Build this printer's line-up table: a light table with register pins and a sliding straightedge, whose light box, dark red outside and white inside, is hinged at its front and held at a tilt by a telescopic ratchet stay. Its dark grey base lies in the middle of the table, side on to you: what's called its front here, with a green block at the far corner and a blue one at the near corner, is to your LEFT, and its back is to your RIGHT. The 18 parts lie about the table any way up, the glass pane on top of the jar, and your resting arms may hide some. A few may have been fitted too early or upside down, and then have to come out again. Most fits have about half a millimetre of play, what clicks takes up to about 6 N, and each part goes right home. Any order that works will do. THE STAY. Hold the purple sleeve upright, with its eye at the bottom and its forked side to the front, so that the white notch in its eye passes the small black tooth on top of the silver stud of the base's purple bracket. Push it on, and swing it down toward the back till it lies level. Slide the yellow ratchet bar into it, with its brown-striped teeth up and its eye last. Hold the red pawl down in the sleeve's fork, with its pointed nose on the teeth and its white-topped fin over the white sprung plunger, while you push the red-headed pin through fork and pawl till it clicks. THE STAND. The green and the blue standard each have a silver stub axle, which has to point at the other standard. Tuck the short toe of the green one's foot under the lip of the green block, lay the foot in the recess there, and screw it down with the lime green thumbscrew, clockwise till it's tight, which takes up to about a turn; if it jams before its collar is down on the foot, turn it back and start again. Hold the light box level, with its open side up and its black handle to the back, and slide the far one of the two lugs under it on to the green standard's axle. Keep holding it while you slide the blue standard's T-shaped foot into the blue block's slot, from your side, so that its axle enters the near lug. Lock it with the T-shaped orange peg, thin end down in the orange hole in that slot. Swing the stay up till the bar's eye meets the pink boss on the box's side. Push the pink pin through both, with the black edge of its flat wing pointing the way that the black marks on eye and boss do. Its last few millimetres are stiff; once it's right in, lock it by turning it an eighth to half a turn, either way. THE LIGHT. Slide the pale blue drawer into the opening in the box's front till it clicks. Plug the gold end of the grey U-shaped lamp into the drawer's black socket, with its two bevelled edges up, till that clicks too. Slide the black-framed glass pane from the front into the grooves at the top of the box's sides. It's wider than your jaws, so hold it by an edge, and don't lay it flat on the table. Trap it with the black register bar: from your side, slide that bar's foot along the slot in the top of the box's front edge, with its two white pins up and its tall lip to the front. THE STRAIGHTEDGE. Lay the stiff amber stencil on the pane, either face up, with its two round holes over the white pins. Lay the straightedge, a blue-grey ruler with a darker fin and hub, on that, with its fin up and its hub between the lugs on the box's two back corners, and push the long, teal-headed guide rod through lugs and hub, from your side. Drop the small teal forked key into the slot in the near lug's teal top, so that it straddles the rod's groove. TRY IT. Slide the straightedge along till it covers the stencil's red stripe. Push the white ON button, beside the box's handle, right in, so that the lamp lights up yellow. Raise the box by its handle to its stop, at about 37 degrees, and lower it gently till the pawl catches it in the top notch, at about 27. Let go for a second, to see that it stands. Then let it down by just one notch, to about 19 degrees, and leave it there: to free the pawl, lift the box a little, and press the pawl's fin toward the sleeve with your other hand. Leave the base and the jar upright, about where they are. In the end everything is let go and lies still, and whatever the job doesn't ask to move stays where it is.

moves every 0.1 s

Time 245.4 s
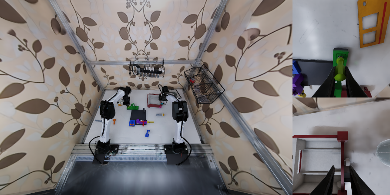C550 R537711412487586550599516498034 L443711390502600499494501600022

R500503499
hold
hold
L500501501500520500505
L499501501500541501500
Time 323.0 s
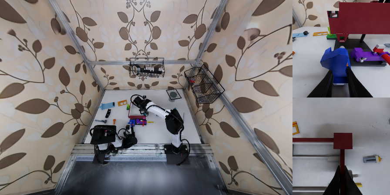C550 R490695369505586551600497496008 L457717332503526597600496498031

hold
hold
hold
L499499500
L499498500
L499498501
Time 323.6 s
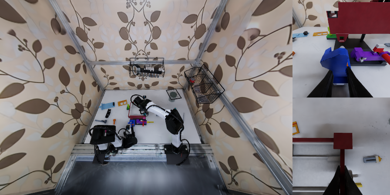C550 R490695369505586551600497496008 L457717332503526596600497497031

L500498502
L500498503
L500498504
L500498505
L500498506
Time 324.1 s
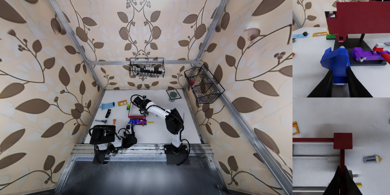C550 R490695369505586551600497496008 L457717332504527596600499496031

L500498505
L500498505
L500498505501498498490
L500498505501498497490
L500498505501498497490
